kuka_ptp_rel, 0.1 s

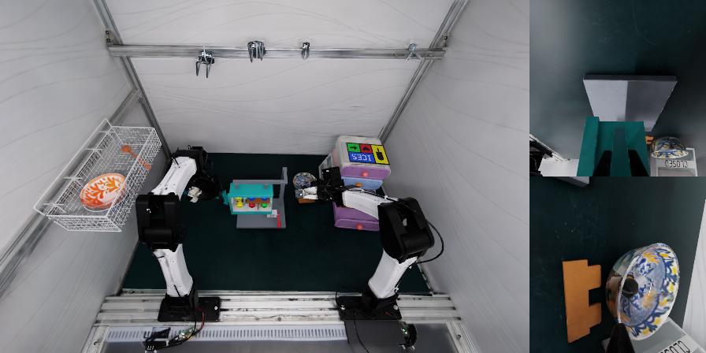R joints 16 105 64 -8 -7 -83, 446 -161 83, 59 29 -75, 77 8 63, 0. L joints -2 111 97 -76 25 -91, 364 228 145, -1 -42 -91, 100 0 -2, 10. Camera -125 64 865, 64 -2 -76, -1 -100 1

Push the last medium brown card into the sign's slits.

R: PTP_REL {A1 0.20, A2 -0.28, A3 -1.62, A4 1.07, A5 0.34, A6 0.43}
R: GRIP(0.4)
L: GRIP(0.0)
